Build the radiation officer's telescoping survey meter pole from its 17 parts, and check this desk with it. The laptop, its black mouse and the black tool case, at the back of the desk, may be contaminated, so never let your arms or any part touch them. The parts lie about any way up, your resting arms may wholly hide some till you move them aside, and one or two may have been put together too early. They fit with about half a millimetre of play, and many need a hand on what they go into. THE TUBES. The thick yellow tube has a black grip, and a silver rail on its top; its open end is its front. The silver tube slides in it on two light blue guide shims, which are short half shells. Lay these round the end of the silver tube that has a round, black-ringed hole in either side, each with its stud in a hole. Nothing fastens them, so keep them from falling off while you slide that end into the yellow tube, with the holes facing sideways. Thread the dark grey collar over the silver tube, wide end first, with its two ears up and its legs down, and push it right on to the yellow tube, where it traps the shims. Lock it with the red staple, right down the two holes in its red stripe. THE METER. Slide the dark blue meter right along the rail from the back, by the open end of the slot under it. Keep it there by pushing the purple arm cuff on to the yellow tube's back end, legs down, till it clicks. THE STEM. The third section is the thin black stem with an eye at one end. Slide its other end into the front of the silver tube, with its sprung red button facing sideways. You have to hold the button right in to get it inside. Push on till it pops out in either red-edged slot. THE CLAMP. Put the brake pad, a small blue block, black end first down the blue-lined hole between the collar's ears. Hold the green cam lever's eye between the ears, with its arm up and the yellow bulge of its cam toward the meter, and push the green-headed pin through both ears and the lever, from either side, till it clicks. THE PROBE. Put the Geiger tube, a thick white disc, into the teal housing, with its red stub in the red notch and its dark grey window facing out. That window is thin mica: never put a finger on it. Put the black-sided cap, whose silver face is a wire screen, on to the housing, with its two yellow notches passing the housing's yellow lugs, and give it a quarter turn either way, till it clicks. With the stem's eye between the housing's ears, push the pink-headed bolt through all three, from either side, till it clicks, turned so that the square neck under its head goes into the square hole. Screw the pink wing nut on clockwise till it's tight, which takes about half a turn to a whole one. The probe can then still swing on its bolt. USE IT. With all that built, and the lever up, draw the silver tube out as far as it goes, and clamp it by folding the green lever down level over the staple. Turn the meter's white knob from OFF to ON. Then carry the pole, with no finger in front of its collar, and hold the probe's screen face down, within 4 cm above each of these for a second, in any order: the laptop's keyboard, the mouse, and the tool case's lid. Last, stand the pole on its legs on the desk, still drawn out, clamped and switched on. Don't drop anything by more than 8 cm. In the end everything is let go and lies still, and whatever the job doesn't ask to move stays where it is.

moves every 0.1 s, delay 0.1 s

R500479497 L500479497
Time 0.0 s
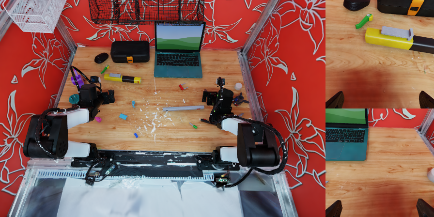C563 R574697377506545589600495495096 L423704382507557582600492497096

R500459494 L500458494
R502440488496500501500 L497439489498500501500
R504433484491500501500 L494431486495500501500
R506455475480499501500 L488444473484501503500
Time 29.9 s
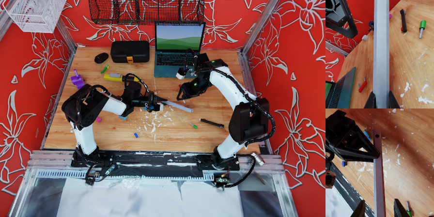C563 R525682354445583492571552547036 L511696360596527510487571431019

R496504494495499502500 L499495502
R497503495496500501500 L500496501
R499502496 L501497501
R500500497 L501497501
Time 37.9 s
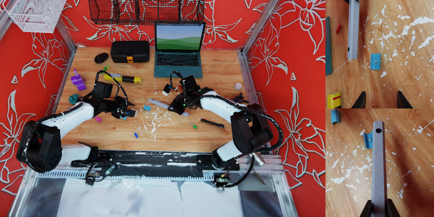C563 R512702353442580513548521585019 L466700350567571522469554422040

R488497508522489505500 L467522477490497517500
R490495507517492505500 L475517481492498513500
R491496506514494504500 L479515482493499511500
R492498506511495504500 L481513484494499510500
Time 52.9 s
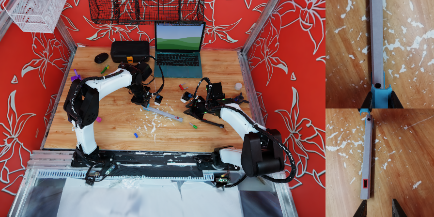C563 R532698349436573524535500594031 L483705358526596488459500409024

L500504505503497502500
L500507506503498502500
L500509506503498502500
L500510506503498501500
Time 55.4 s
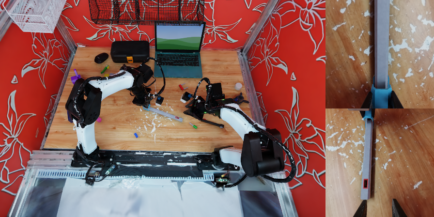C563 R532699349436573524535500594031 L483709359526596490461500408024

L502501499497501495500
L502501499498501496500
L501501500498501497500
L501501500498501497500
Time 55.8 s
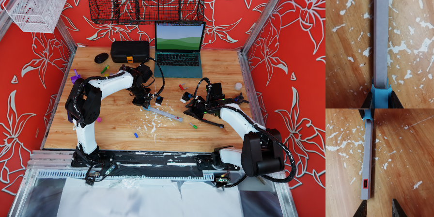C563 R532699349436573524535500594031 L483709359528595488461500408024

hold
hold
L501502499
L500503499
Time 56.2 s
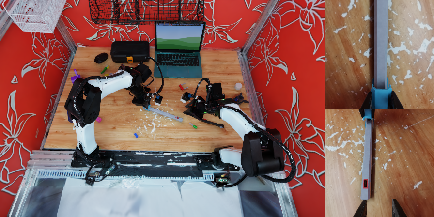C563 R532699349436573524535500594031 L484709359530594487461500408024

L500503500
L499503500
L499503500
L497505501500499503500
L495507501501498504500
L495508501501498504500
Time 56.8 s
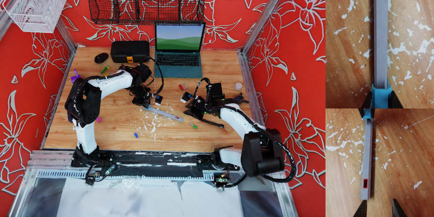C563 R532699349436573524535500594031 L484709359530594487460500408024

L495509501501498504500
L496509502501498504500
L497510503501498504500
L496512502501498504500
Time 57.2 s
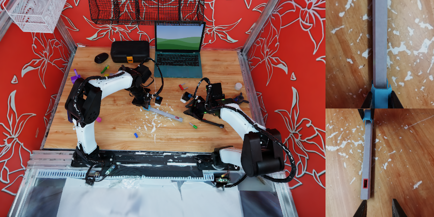C563 R532699349436573524535500594031 L484710359530594487460500408024

L496513502501498504500
L496512501501498504500
L497509502501498504500
L497507502501498504500
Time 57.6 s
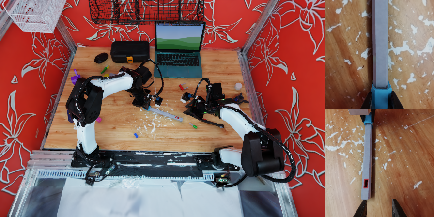C563 R532699349436573524535500594031 L484713359530595487460500408024

L496506501500498504500
L497505501500498504500
L497505501500498503500
L497505501501498503500
L497503501501499503500
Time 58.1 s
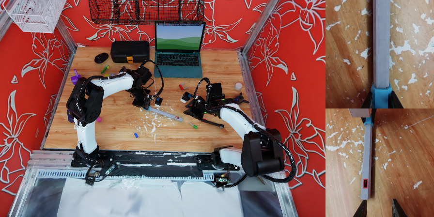C563 R532699349436573524535500594031 L483714359529595487461500408024

L497503501
L497503501
L497503501
L498503500
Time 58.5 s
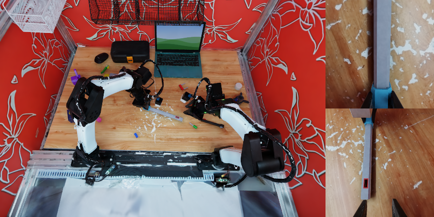C563 R532699349436573524535500594031 L483714359529595487462499408024

L498502500
L498502500
L498502500
L498502500
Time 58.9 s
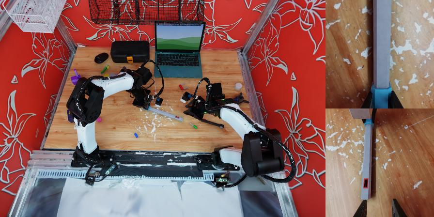C563 R532699349436573524535500594031 L483714359528595488462500408024

L499502500
L499502500
L499502500
L499502500
L499502500
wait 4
L499501500499500500515
L499501500499500500515
L501497499499500499509
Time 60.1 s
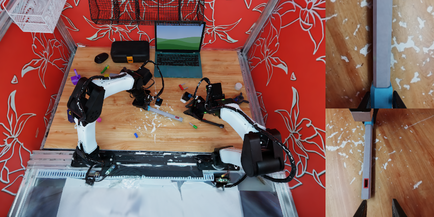C563 R532699349436573524535500594031 L482716359525596488462498408034

L505489501501500496500
L507486501501500495500
L506487501501500495500
L504472502501500495500
L501456503502500495500
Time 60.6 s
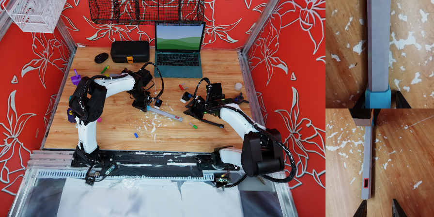C563 R532699349436573524535500594031 L481717359524596487462497408038

L494449512501499495511
L486451519500498495511
L478471524498497495506
L474489524496497496500
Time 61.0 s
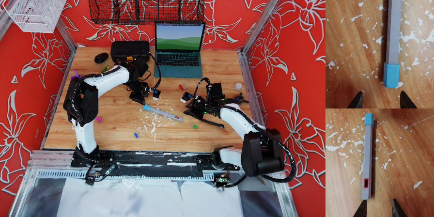C563 R532699349436573524535500594031 L479703366530595492465503406049

L476501521495498496500
L480507524494499495500
L481509527494499494500
L482508528495499494500
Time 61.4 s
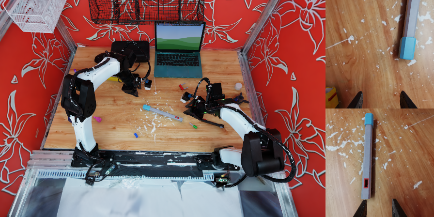C563 R532699349436573524535500594031 L470701377534594493471504404049

L482507528495498494500
L482506528495498493500
L483507526495498493500
L482508526495498493500
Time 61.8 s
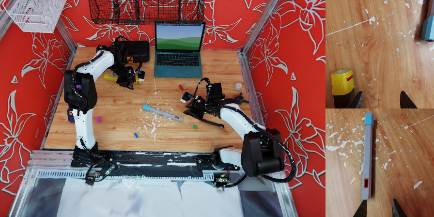C563 R532699349436573524535500594031 L463701389539592495477504403049

L482509525494498493500
L485508524494498493500
L491508513494499495500
L494508507494500495500
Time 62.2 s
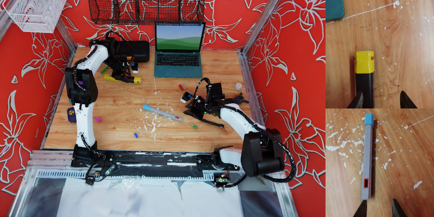C563 R532699349436573524535500594031 L455702401544590497482505402049

L496508505494500495500
L496508508495500495500
L495510507494499496500
L496510504494500496500
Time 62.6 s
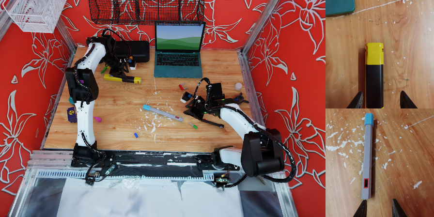C563 R532699349436573524535500594031 L453702405546589497483505402049

L499509502494500496500
L500509500494500496500
L500509500494500497500
L499509501494500497500
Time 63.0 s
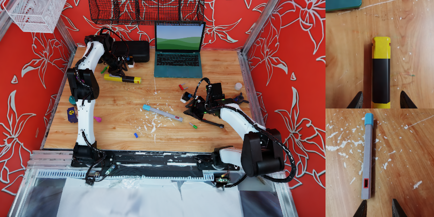C563 R532699349436573524535500594031 L451702408547588497485505401049

L499510500495500497500
L501510496494500497500
L502511494494501497500
L504510494495501497500
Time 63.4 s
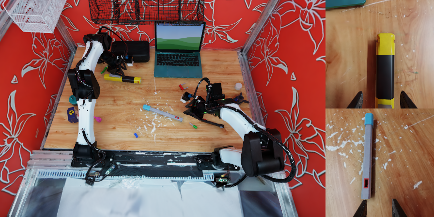C563 R532699349436573524535500594031 L449702410548588497486504401049

L504510495495501497500
L504510495495501497500
L504510495495501498500
L503509496496500498500
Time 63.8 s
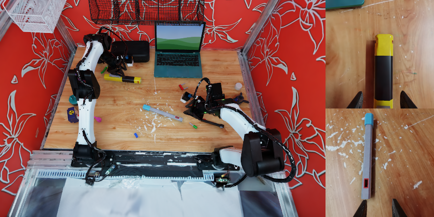C563 R532699349436573524535500594031 L450702409549587495485503401049

L502506498
L501501499
hold
hold
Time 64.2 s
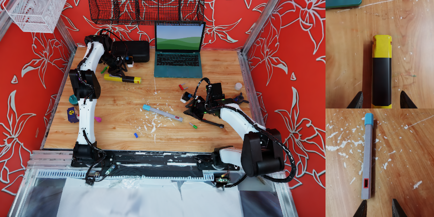C563 R532699349436573524535500594031 L451704409550586493485501401049

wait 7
L503511499
L506519499
L507521501502501500500
L508509508506501500500
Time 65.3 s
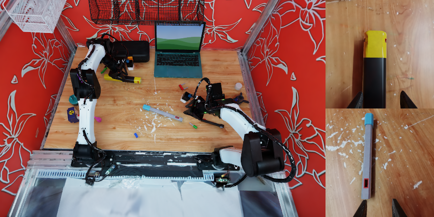C563 R532699349436573524535500594031 L450710406550586489485496401049

L507504508506501501500
L508499509507501501500
L509499509507501501500
L509498507506500501500
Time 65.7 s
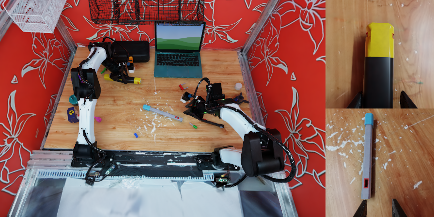C563 R532699349436573524535500594031 L451715406551585489485496401049

L509496508506500501500
L508495508506500501500
L508496507506500501500
L509497506505500502500
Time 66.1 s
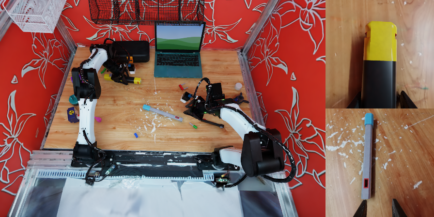C563 R532699349436573524535500594031 L452717406551585489485497401049

L508497506505501502500
L507497506505501502500
L506497505504501502500
L505497504504501503500
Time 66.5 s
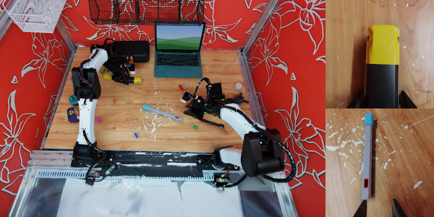C563 R532699349436573524535500594031 L453717407552585491485498401049

L505497504503501503500
L505496504503501503500
L504496503503500503500
L502496503503500502500
L500497502
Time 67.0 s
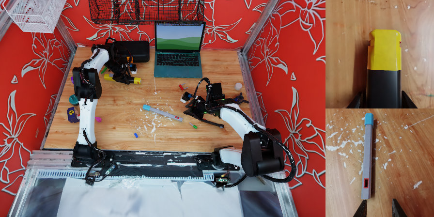C563 R532699349436573524535500594031 L454717408551585491485499401049

L498496501
L497496501
L497496501
L498496501
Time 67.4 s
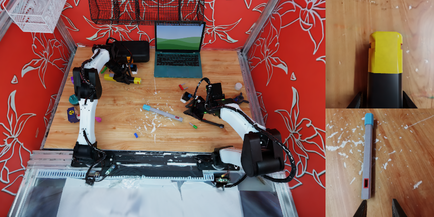C563 R532699349436573524535500594031 L455717408550586492484500401049

L498496501
L498497501
L499497501
L500497500
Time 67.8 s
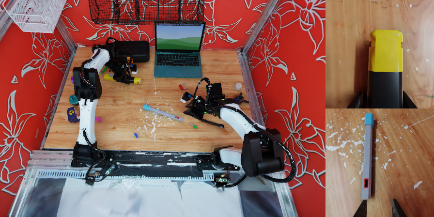C563 R532699349436573524535500594031 L454717408550586493484500401049

L501497500
L501497500500500499472
L501497501500500499472
L501497501500500499485
L501497501500500499489
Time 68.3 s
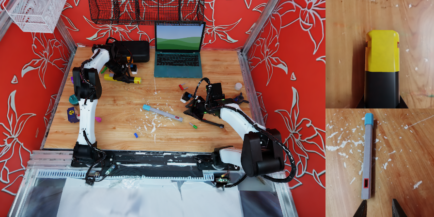C563 R532699349436573524535500594031 L454717408550586492484500401033

L502497501500500499489
L502497501500500499489
L501498500
hold
hold
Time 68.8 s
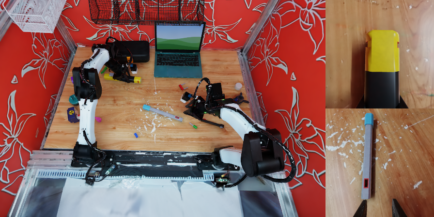C563 R532699349436573524535500594031 L454717408550587493484501401033

hold
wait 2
R486501502499500497510
R472503505497500493510
R460502510497501490506
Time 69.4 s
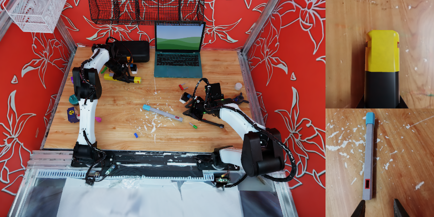C563 R530700348437575521533501594038 L454717408550586493484501401033

R472496517500504493500
R473493522502507493500
R471495521501507491500
R461497521500505489500
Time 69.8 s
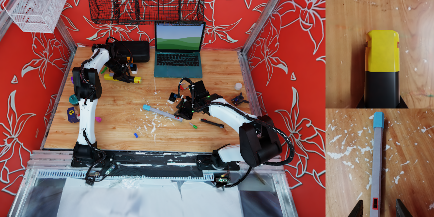C563 R519702349444581516531503595040 L454716408550586493484501401033

R471496517500505492500
R474498516499506492500
R472499514498506490500
R465500515498505489500
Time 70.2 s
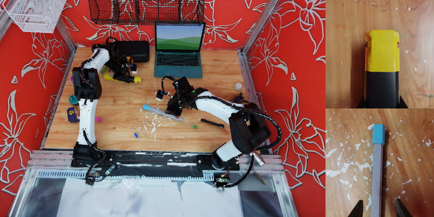C563 R508702353452586514531502595040 L454716408550586493484501401033

R471499511499504491500
R480499510499505492500
R485499509498505492500
R484499510499504493500
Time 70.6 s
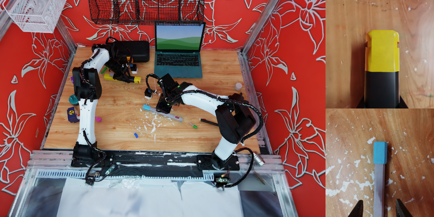C563 R498703355460591512532502595040 L454716408550586493484501401033

R484499507499503494500
R488499506499503495500
R491499506499503496500
R492498506500503496500
